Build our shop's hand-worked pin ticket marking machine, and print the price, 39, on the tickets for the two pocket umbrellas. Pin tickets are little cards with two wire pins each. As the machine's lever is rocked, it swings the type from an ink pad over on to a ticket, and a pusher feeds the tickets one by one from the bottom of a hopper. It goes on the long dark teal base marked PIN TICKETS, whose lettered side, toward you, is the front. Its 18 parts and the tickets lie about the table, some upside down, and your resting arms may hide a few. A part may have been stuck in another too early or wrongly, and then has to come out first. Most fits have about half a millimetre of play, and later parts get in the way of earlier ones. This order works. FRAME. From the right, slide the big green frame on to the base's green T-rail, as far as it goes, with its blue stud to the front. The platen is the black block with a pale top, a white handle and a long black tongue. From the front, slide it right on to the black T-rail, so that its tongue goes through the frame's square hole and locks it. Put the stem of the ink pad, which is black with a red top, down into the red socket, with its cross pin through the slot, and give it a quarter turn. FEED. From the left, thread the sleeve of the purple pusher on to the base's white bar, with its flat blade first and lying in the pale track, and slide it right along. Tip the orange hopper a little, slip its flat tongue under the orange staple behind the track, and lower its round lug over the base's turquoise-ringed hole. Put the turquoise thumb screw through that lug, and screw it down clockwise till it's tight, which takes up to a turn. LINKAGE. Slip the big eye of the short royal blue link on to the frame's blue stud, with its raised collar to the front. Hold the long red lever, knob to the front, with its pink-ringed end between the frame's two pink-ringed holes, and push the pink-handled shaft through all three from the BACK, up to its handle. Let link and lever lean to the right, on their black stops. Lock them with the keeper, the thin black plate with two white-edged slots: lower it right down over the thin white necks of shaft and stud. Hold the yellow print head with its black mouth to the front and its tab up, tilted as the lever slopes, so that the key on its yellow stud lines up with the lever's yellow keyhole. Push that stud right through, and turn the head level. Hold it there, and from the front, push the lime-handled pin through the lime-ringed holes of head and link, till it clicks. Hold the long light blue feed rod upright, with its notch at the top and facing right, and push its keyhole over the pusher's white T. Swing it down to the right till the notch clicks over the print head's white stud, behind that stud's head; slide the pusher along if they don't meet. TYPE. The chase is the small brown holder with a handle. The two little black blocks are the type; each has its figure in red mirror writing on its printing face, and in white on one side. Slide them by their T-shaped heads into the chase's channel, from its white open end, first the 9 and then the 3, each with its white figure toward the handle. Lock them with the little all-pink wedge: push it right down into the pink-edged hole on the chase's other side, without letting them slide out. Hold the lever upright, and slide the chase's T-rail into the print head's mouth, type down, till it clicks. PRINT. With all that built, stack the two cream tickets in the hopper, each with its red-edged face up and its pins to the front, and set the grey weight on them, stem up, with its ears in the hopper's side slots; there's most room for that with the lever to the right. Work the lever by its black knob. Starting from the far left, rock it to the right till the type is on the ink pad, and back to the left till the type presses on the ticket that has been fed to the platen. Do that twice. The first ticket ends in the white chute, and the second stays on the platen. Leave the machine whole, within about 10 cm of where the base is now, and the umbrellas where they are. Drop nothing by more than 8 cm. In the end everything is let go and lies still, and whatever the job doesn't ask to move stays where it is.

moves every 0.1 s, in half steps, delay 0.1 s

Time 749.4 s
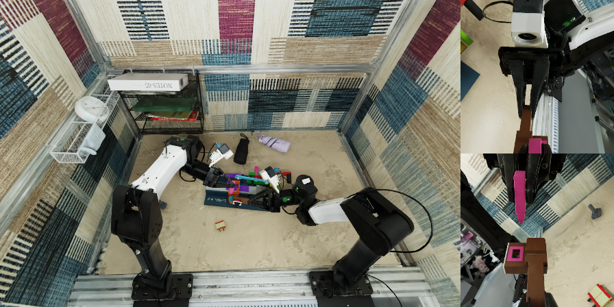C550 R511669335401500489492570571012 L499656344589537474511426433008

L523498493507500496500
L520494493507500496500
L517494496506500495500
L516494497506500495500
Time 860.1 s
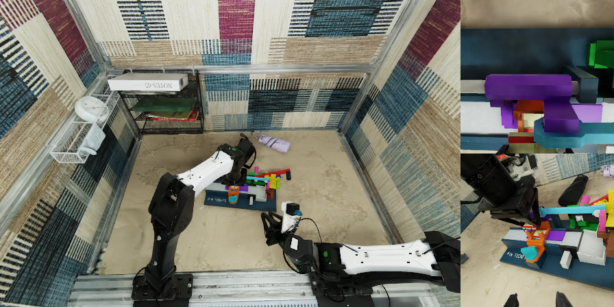C550 R526673326456527586586541531029 L498693368501598522599502488035

L507508505
L505500503
hold
hold
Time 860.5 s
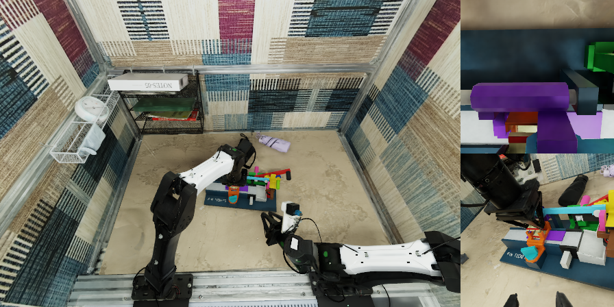C550 R526673326456527586586541531029 L499694369502598521599500487035

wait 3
L500502500
L500506500
L500508500
L500510500
L499514498
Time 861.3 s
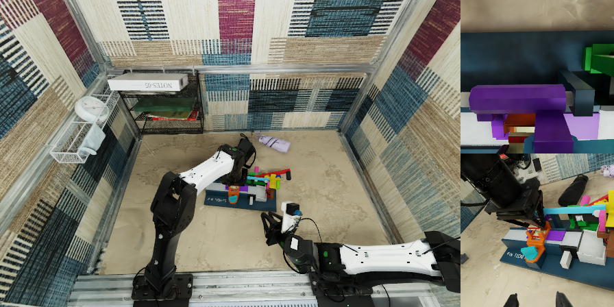C550 R526673326456527586586541531029 L500694369503598522599500487035

L499518498
L496522495
L494526492
L492526491
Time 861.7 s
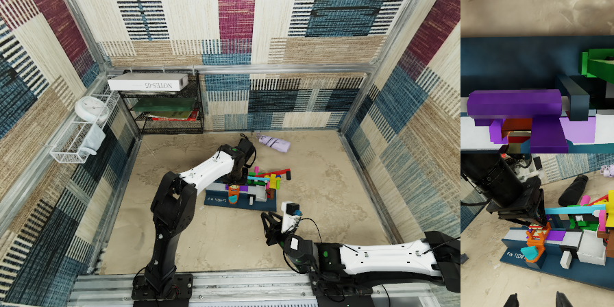C550 R526673326456527586586541531029 L500694370504597523599499487035

L491524489495500504500
L492520491
L492520491
L492520491495500504500
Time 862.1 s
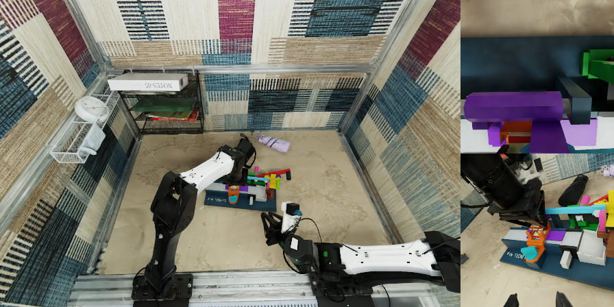C550 R526673326456527586586541531029 L500695370504597523599499487035

L492520491495500504500
L494518490495500504500
L494516490495500504500
L492516491495500504500
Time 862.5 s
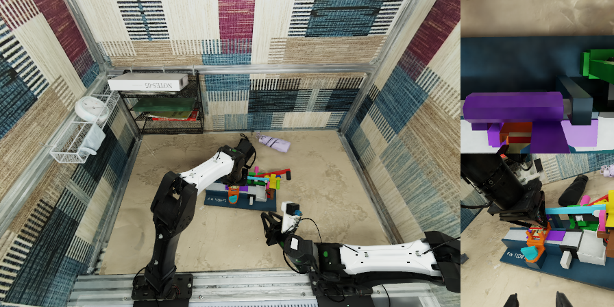C550 R526673326456527586586541531029 L500695370504597523599499487035

L494516490495500504500
L492514491495500504500
L494514490495500504500
L492514491495500504500
L494514490495500504500
L494514490495500504500
L494514490495500504500
L492514491495500504500
L494514490495500504500
L494514490495500504500
L491500486491500505500
L489488483485500507500
L490486485482500507500
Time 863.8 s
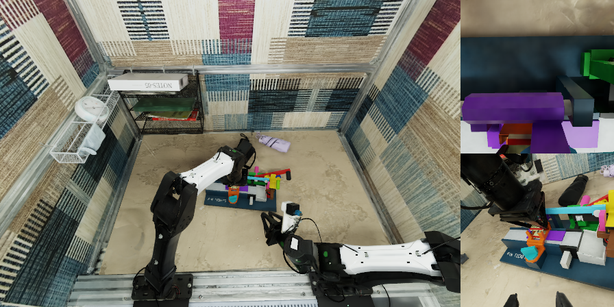C550 R526673326456527586586541531029 L500696370503597522599499487035

L494484490480500504500
L496484493486500502500
L499482496490500501500
L499484496
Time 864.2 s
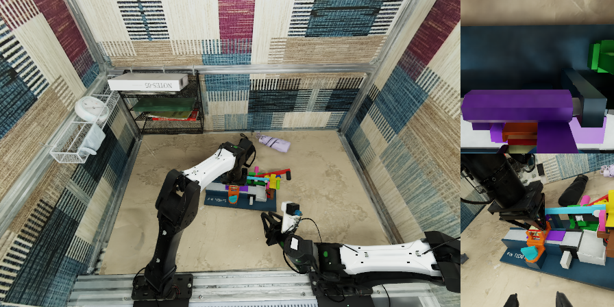C550 R526673326456527586586541531029 L499696369501599514599501487035

L502486499
L502486499
L501484502
L501484502
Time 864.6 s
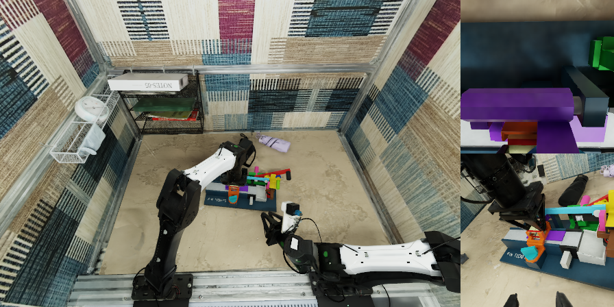C550 R526673326456527586586541531029 L499696368501599513599501487035

L501484502
L501482502
L501484502
L501490502
L500496500
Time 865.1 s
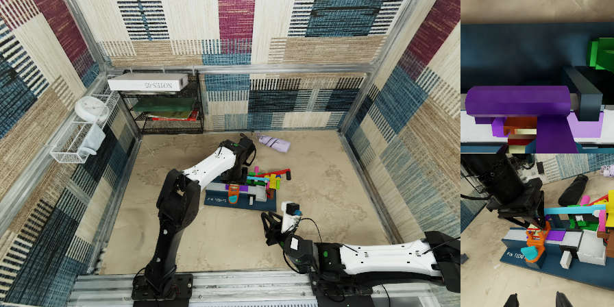C550 R526673326456527586586541531029 L499695369501599513599501487035

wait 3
L501502502
L501504502
L501506502
L502508499
L502510499
L500512497
L500512497
L500512497
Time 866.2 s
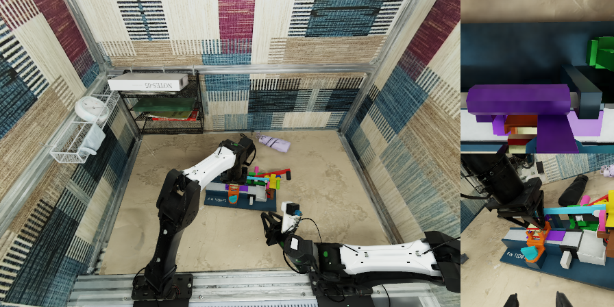C550 R526673326456527586586541531029 L499695369501599512599501487035

L500510497
L500510497
L500508497
hold
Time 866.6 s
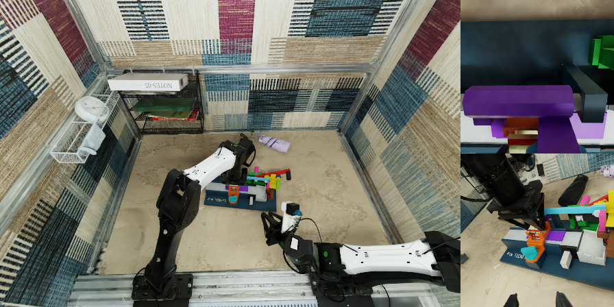C550 R526673326456527586586541531029 L499696368501599512599501487035

hold
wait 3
L503500500503500500500
L504502505504502499500
L503504503
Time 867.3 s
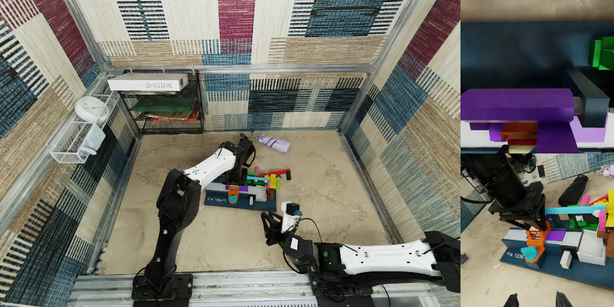C550 R526673326456527586586541531029 L499697369501599513599500487035

L500502500
hold
hold
hold
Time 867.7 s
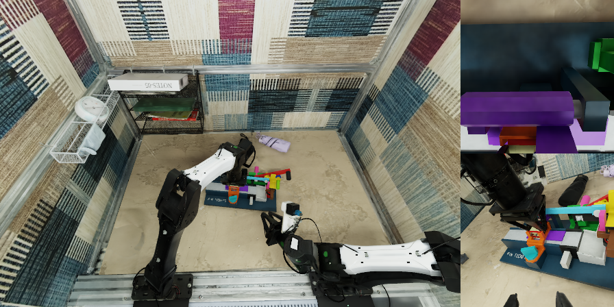C550 R526673326456527586586541531029 L499697369502599514599500487035

hold
L500500500501500502504
L500498500
L498498501500500500516
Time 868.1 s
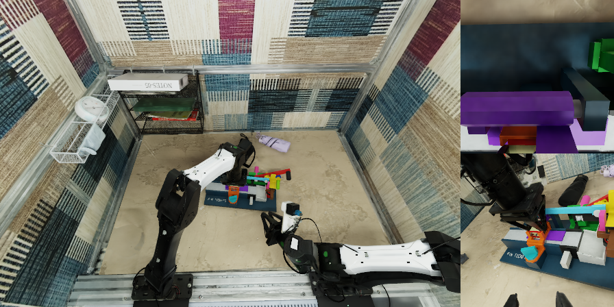C550 R526673326456527586586541531029 L499697369502599514599500487035

L498498501500498500516
L498498501498500501511
hold
L500496500
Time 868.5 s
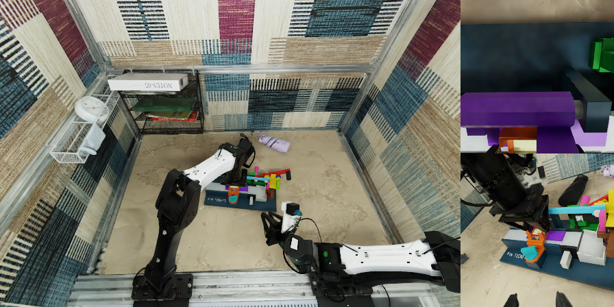C550 R526673326456527586586541531029 L499697369502599514599500487050

L501496502
L503496503
L502496506
L501498504
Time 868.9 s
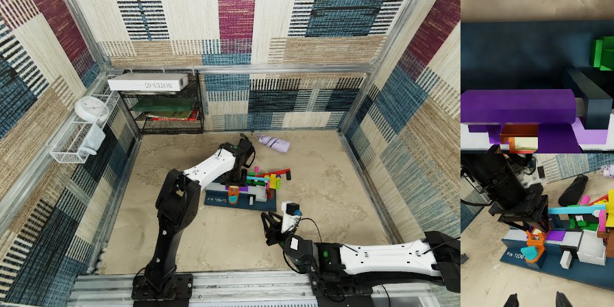C550 R526673326456527586586541531029 L499697369502599513599500487050

hold
L502504499
L500506500
L500504500
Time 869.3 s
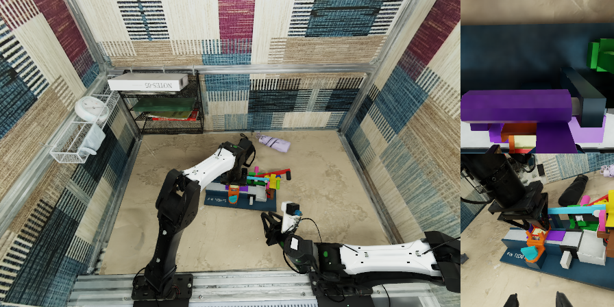C550 R526673326456527586586541531029 L499697369502599514599500487050

hold
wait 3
L498482494
L497464487497500503500
L497448481500500500500
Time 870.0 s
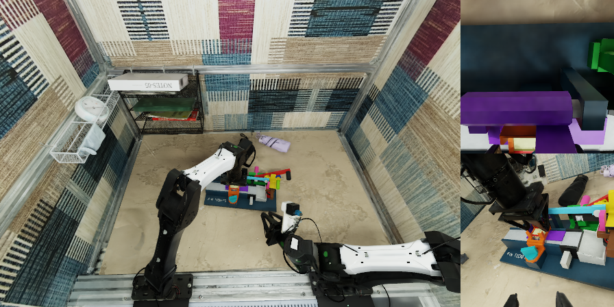C550 R526673326456527586586541531029 L499696369501599513599500487050

L498436479
L500428479509502495500
L503410485515504490500
L491384502524506479495
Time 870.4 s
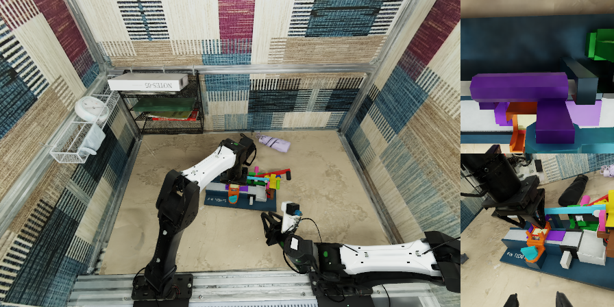C550 R526673326456527586586541531029 L499690367501599513599501486050

L476370515531508474495
L451396520527510477494
L428428524521510482500
L417460526514510486500
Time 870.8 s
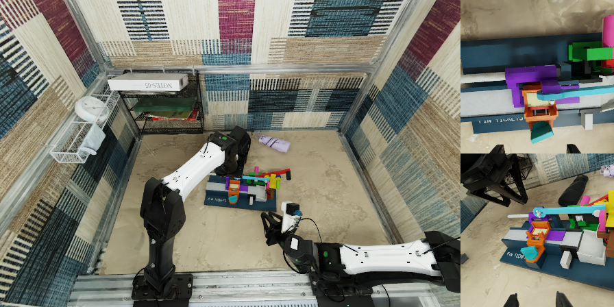C550 R526673326456527586586541531029 L493674369511596526598494482043

L447480518509510489500
L451486513511514488500
L448486510514516488500
L434484509515516487500
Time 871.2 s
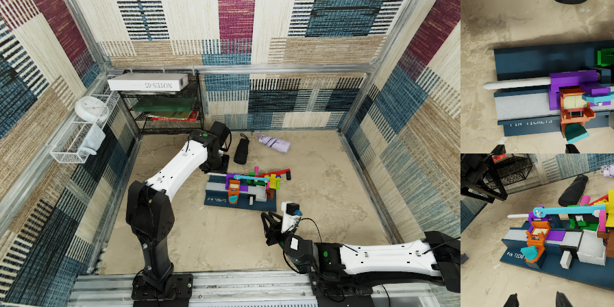C550 R526673326456527586586541531029 L482675371512596526597494478043

L449478514515510487500
L449478511518512487494
L448484507519516489494
L433490502519518489500
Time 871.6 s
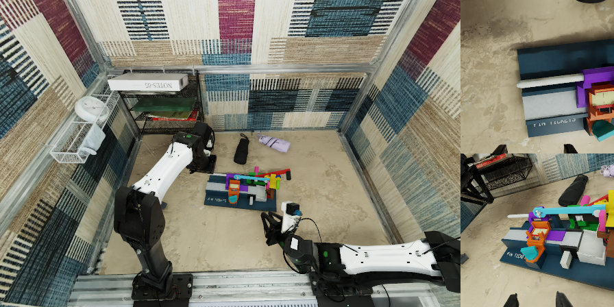C550 R526673326456527586586541531029 L470676372515595528597492475038

L448482507518512490500
L451482504521514490500
L452484502523516491500
L435490492525518492500
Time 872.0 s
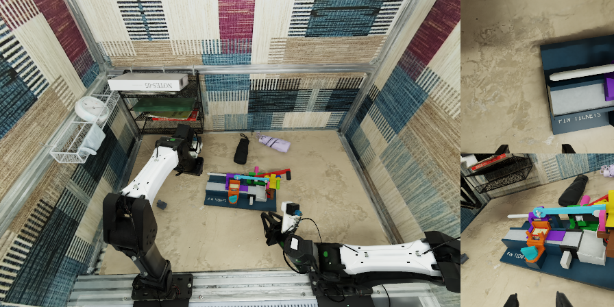C550 R526673326456527586586541531029 L459677372517594531595493471038

L448484500523512493500
L452484499526514494494
L454488495527518495494
L437494485527518495500
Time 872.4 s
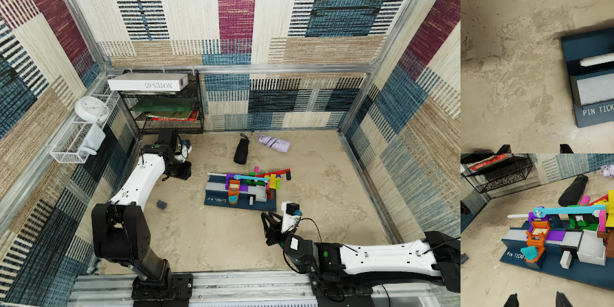C550 R526673326456527586586541531029 L448678370518592536594494467032

L452486493526514496500
L458486494528516500500
L458488488531518500500
L441496477533518501500
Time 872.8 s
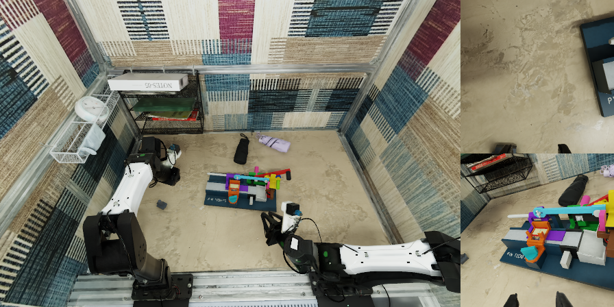C550 R526673326456527586586541531029 L437680366518589541593498463032

L453490485528514500500
L461492485528514502500
L465500480528514502500
L450510466528512505500
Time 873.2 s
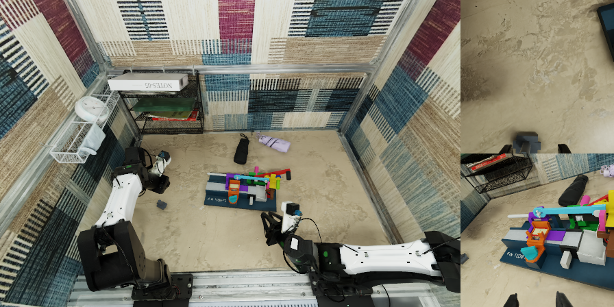C550 R526673326456527586586541531029 L427682361517587547592503461032

L461502475525510505500
L475508482521510503500
L484514484517510499500
L483524477513506497500
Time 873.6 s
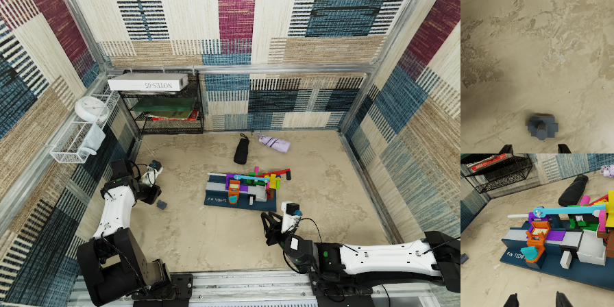C550 R526673326456527586586541531029 L420687355514586550592507461032

L486520480510506497500
L498516491509506495500
L506512500508506494500
L513514502506506492500
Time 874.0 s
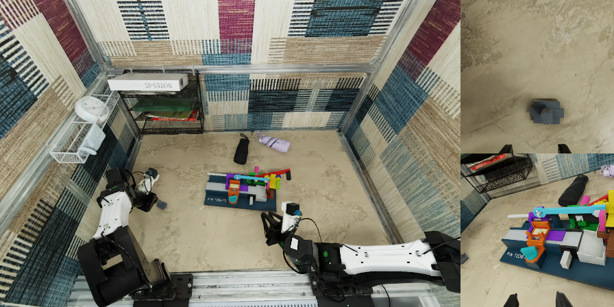C550 R526673326456527586586541531029 L417691351515586548592506461032

L511518501502504490500
L511518501502502490500
L511512501504502492500
L511512501505502490500
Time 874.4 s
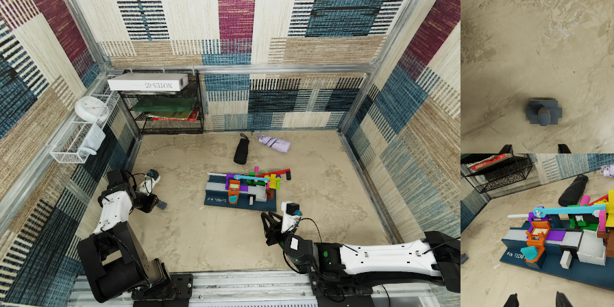C550 R526673326456527586586541531029 L417694351516588545591504460032

L511514501504502492500
L513516500502502490500
L510510499504502492500
L510504502506502492500
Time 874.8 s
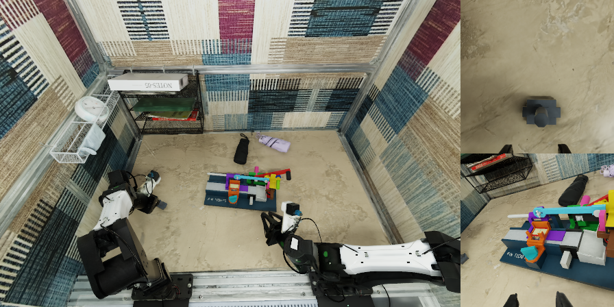C550 R526673326456527586586541531029 L418696350518588543591502460032

L510500502508502494500
L510500502508502494500
L510500502508502494500
L510500502508502494500
L508498504508500494500
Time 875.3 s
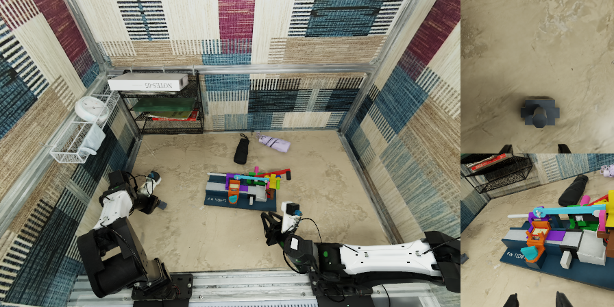C550 R526673326456527586586541531029 L418697350519588544591501459032

L505494503507500496500
L504492505
L500492503
L500494503
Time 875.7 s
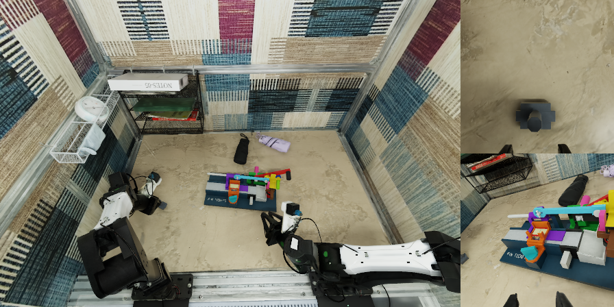C550 R526673326456527586586541531029 L419697350521586546591500459032

hold
hold
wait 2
L501510507
L500520516500500503500
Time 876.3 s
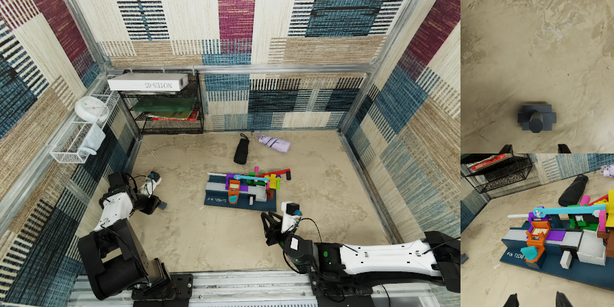C550 R526673326456527586586541531029 L419696351521586547591501459032

L503532519
L504542517
L503536513
L502532512
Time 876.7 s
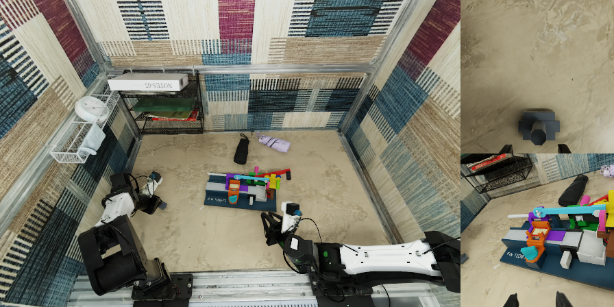C550 R526673326456527586586541531029 L419700353521585547591501459032

L499526511
L501530507495500504500
L501532504494500502500
L503532503493500504500
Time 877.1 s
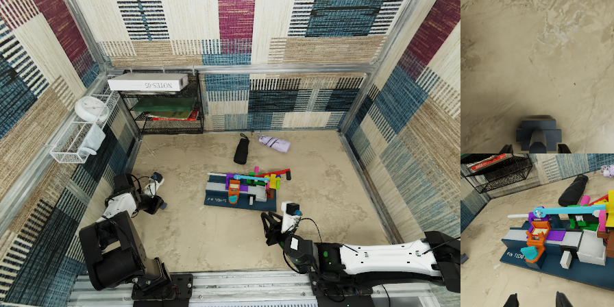C550 R526673326456527586586541531029 L420703354521585548591501458032

L503532500491500502500
L503528500491500502500
L500522500494498502500
L499518498494498502500
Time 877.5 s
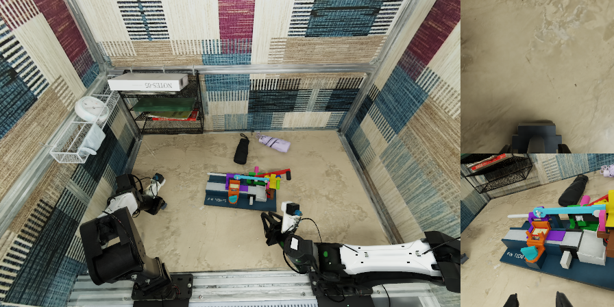C550 R526673326456527586586541531029 L420705354521586547591500458032

L499516498494500502500
L499514498494500502500
L499514498494500502495
L499510498495500504495
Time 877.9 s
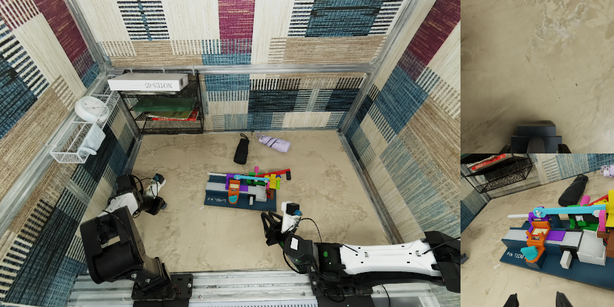C550 R526673326456527586586541531029 L420706354521586546591500458030

L498506501497500503490
L498502501498500501490
L498500501500498500490
L498498501500500500495
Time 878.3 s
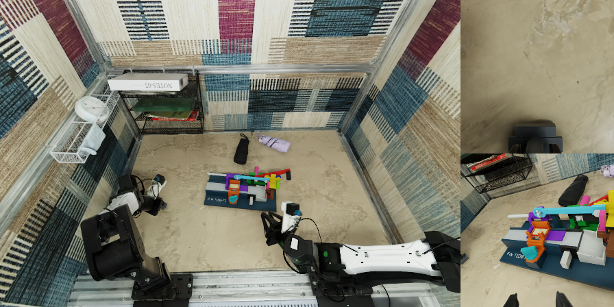C550 R526673326456527586586541531029 L420707354520587545591500458017

L500496503
hold
L500496503
hold
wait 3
